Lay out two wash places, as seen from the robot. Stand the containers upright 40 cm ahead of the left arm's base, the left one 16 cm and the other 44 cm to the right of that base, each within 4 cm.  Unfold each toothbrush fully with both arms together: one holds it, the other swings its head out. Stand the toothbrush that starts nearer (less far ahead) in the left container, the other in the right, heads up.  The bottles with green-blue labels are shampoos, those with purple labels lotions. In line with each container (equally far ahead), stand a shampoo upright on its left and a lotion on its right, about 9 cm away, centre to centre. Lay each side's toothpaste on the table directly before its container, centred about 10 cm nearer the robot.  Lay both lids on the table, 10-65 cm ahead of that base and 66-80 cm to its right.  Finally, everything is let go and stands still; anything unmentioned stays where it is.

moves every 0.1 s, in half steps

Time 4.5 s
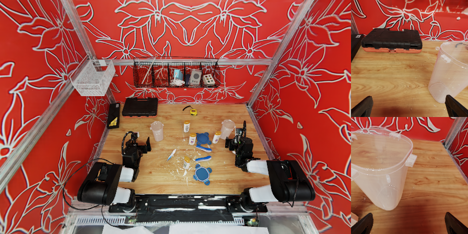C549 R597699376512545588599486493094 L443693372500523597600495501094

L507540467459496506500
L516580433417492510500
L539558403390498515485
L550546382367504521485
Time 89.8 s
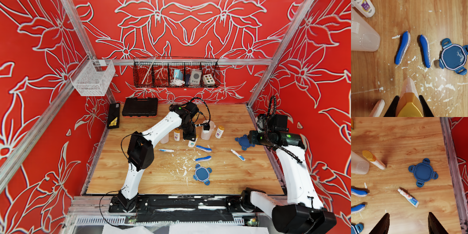C549 R605663354505584555599501490051 L527683366540592500506497400024

L534506672510406483490
L531520660512428483490
L527528641514446483490
L518532604515466487490
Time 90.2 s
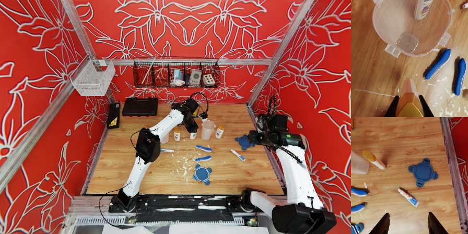C549 R605663354505584555599501490051 L530692386541590513539496408024

L514530580517478490490
L513524557517488492490
L508528541515492493490
L505528533513494495490
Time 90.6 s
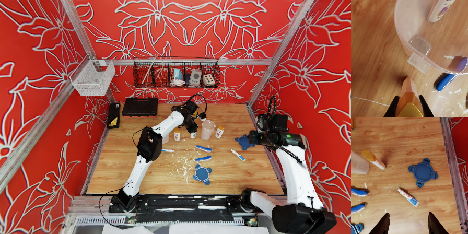C549 R605663354505584555599501490051 L531699390542589516543496410024

L501524530512496497490
L505508533515496495490
L501508528512496497490
L498506524510496499490
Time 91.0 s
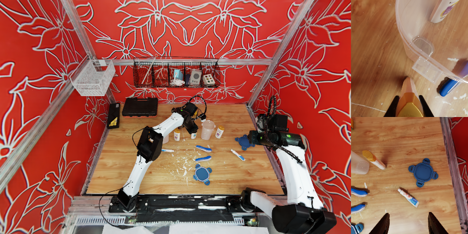C549 R605663354505584555599501490051 L532701392544588518543497410024

L496506522508496501490
L494506520508496503490
L492506519508496503490
L492506519508496503490
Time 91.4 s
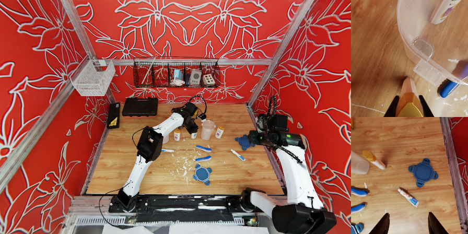C549 R605663354505584555599501490051 L532701392545588518543497410024

L492506517506496503490
L492506515506496503528
L492506515506496503528
L495504514504496502518
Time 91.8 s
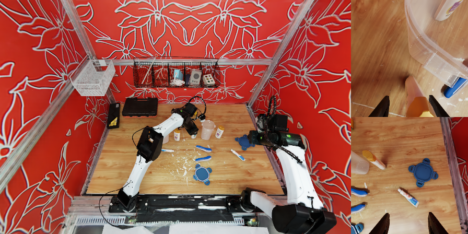C549 R605663354505584555599501490051 L531703393542588520545499411050

L501494512
L505490509
L508488505
L508488505
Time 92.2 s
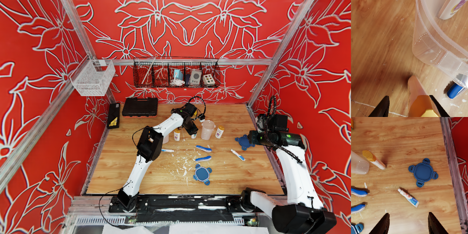C549 R605663354505584555599501490051 L530703394542588521545500411051

L508488505
L506490503
L502496500
hold
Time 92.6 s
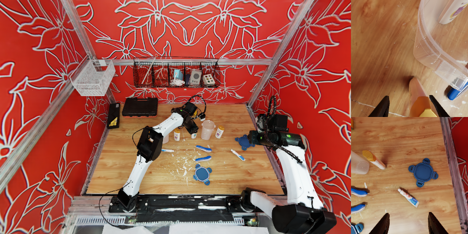C549 R605663354505584554599501490051 L531701395543588522545500411051

L500502496
L500502496
L500502496
L500502496
L500502496
L500502496
L500502496
L500502496
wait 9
L498502498500500500517
L498502498500500500517
L500500500500500500509
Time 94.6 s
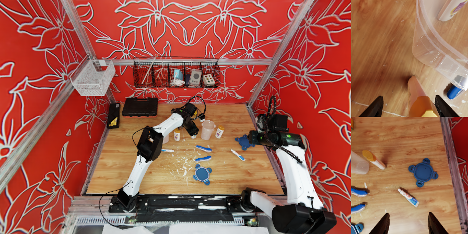C549 R605663354505584554599501490051 L531703394542588521545499411067

L502492504
L504490504
L504490504
L498434498506500497500
L491378491509500495500
L492344481513504491500
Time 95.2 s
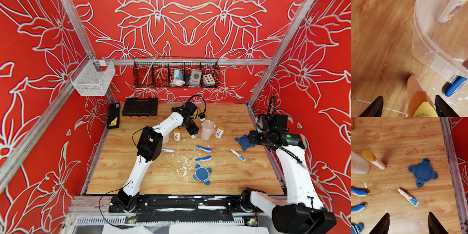C549 R605663354505584554599501490051 L531698394542588521545500411067

L493326473517510490500
L509356453523530494500
L524400440526550499500
L547474412523578512493
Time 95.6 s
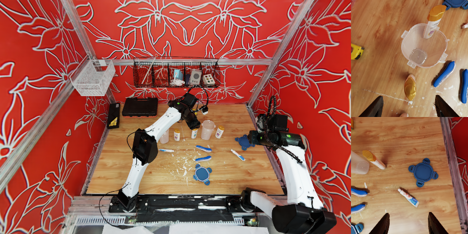C549 R605663354505584554599501490051 L533678390549584525534508406066

L565524392520600520493
L562546383512602525487
L551560390504594524491
L528592420492568525493
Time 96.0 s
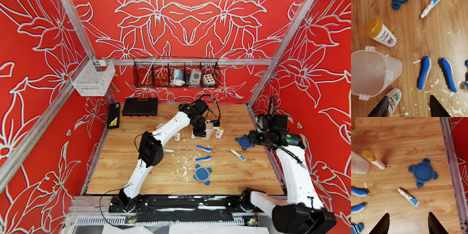C549 R605663354505584554599501490051 L545683373549587507487515402052

L510620443483546529500
L499636466479526526500
L494640483478512524500
L495606491485506515500
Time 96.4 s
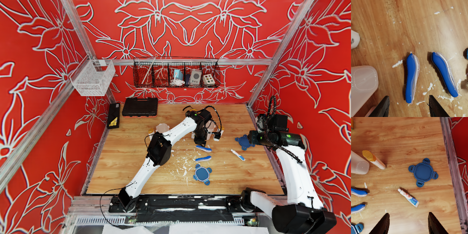C549 R605663354505584554599501490051 L546704368537593492474502403050

L499574494491504507500
L500536496
L502516496
L500510496
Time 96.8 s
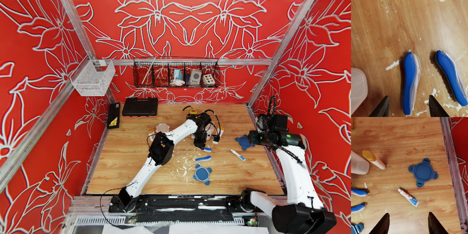C549 R605663354505584554599501490051 L546710368535593491474500403050

L498508496
L497508494
L497508492
L497508492
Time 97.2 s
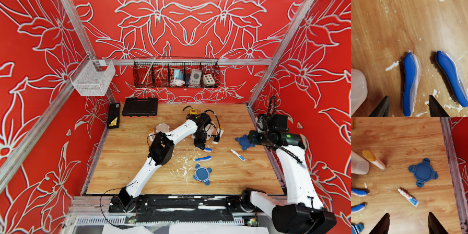C549 R605663354505584554599501490051 L546711368535593490473500404050

L498504496
L498502496
hold
hold
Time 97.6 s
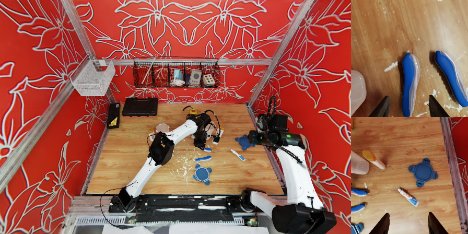C549 R605663354505584554599501490051 L546711367535593490472500404050

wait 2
L498518498500502502500
L500536498500506502500
L502546500
L508550505
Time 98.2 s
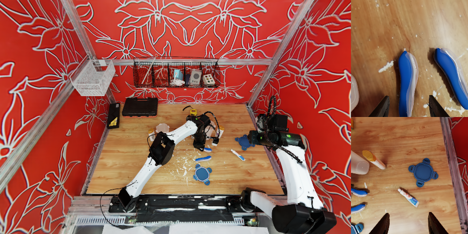C549 R605663354505584554599501490051 L545715367534593488471498404050

L507542507
L507532507
L505518507
L506512505
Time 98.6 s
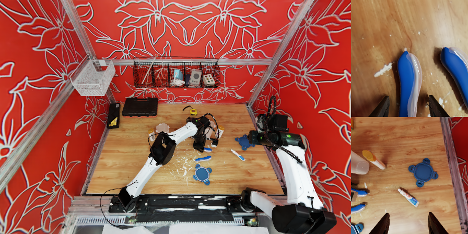C549 R605663354505584554599501490051 L546719367534593488470498405050

L504508504
L504506502
L502506502500498498492
L502506502500498498492
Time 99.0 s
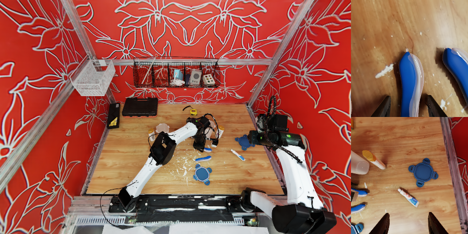C549 R605663354505584554599501490051 L546719368535593489470500405045

L500506500500498500484
L498506498498500502484
L496504496498500502484
L495504493498500504484
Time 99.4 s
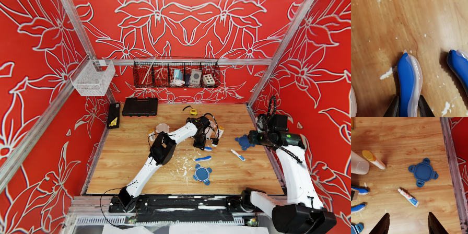C549 R605663354505584554599501490051 L547719369536593490470501405025

L495504493498500504484
L495504493498500504485
L495504493498500504492
L494504495498500504492
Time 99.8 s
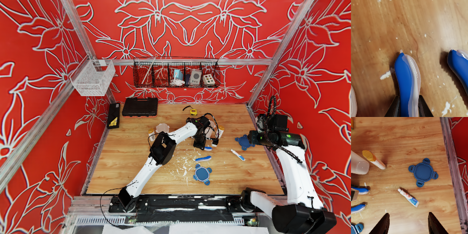C549 R605663354505584554599501490051 L547719369536593490470501405023

L494504495498500504492
L494504495
L494504495
L494504495
L496504496
L496504498
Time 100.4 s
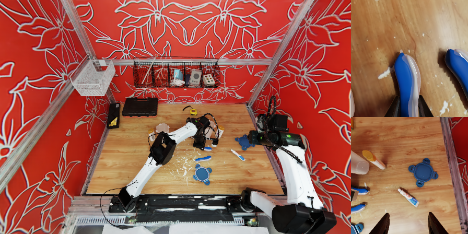C549 R605663354505584554599501490051 L546719368536593489470500405023

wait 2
L500504502
L500504502
L500504502
L500504502
R470480517503498512500 L505458509504492496490
R438462534505494527500 L511414515507486491490
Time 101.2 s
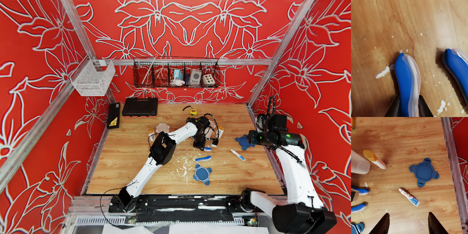C549 R603663355503584554600503491051 L546719367534593488471498404023

R403436551506490539495 L510364523506462482490
R380416557507490549495 L514316538507438471490
R365414549503488553492 L515268550507412452490
R362418539497488554495 L515238554506396438490
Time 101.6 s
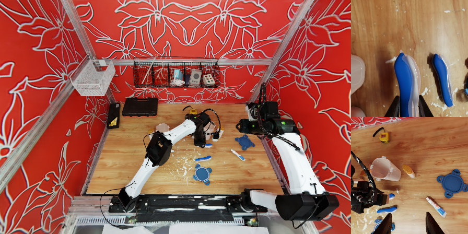C549 R584651365481580556597523501043 L544703366539592494498494400023

R359426523489488553493 L505248555503392428490
R358430514485488551495 L500268558502392420490
R355432500481486550500 L485302547494398415490
R354434492477486548500 L476316538493404411490
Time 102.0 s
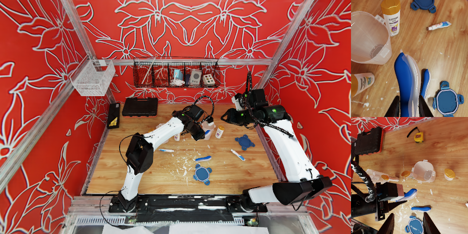C549 R561641368457576549589545508038 L538680367557581514546483413023

R357440480473486546500 L458310520487410408490
R358444474472484543500 L445294507487414404490
R370460471470486535500 L434284492489426408490
R382470473473486530500 L426288477490436413490
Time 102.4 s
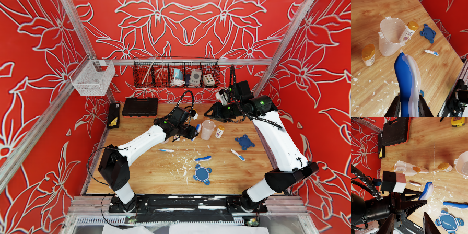C549 R538633366438571534577562511038 L526665363568566531569455443023

R415492488482492518500 L440318480499456430490
R442510500491498509500 L452354481505470444490
R469512509 L482408502511486465490
R483510514504500502500 L500450516514496479490
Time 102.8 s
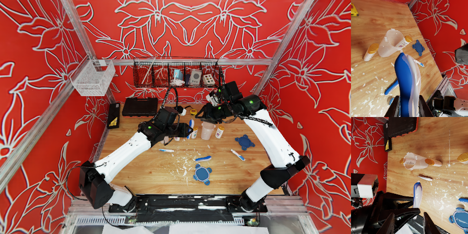C549 R529635364434570527574567509038 L519653358573557539569441458023

R492504517 L508456521518500484490
R494500516 L508452521520500484490
R497498514 L506442519522500482490
R497500514 L504434517524500482490
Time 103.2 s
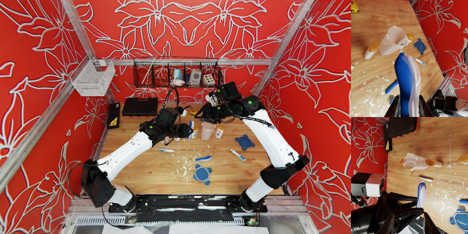C549 R528635364434570527574567509038 L519655359572559538570441459023

R497500512 L504434517524500482490
R497500512 L504434517524500482490
R499502510 L504436517522500482490
R499502508 L505440515522500484490
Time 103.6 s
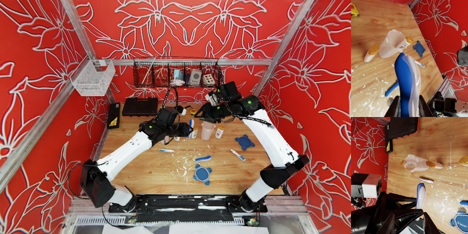C549 R528635365433569528574567510038 L519654360573557539569441458023

R500502504 L505448509517502486490
L505462507513502489490
L506478505509502493490
L504492504
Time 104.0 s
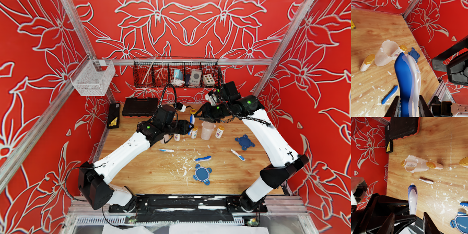C549 R528635366433569529573567510038 L520647361576548543565440453023

hold
L500504500
L500506500
L498506498
L498506500
L498506500
L500506500
L500506498
L500506498
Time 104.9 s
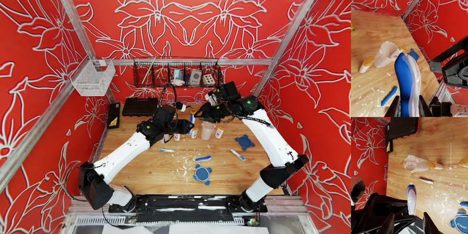C549 R528635366433569529574567510038 L520647361577548543564440453023

L500506498
hold
hold
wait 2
R495508506498500500495
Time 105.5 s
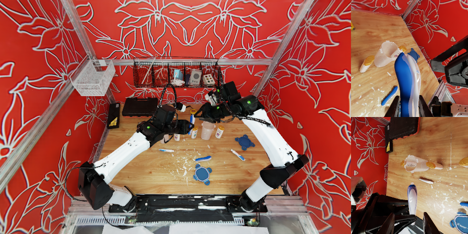C549 R528635366433569529574567510037 L520647361577548543564440453023

R491518509498502500495
R485526515500502502495
R480530518500502502495
R480516516502500502495
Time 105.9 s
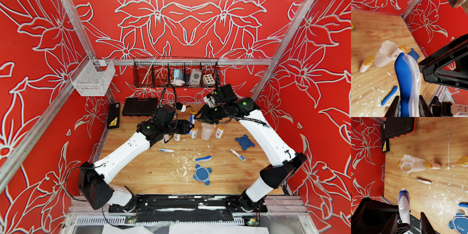C549 R527640367435570528575566509030 L520647361577548543564440453023

R483500512
R485496509
R489496505
R490498503
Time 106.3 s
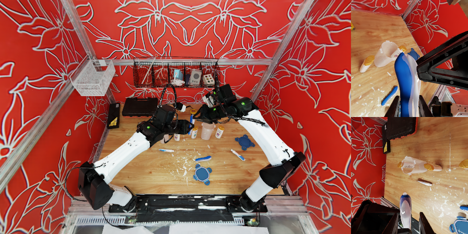C549 R526640368434570529574566510028 L520647361577548543564440453023

R492498501
R492498501500500502495
R494500501500500502495
R496500502500500502495
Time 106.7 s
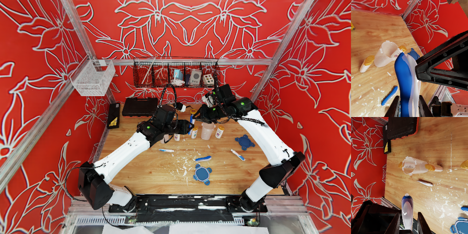C549 R525640368434569529574567510024 L520647361577548543564440453023

R498500502500500502495
R498500500498500500495
R500502500498500500495
R500502498498500500495
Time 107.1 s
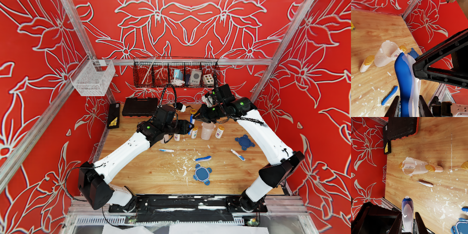C549 R525641369434569529574567510017 L520647361576548543564440453023

R500498496500500500495
R502496496500500500495
R502498496500500500495
R502498498500500500495
